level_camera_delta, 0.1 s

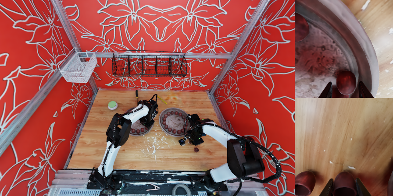R 318 833 327, 1 100 -1, -34 2 94, 30. L -1 831 448, 0 100 -1, 77 0 -64, 40. Camera 861, 0 75 66, 100 -1 0

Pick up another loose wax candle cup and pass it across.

R500500500500500500494 L500500500500500500504
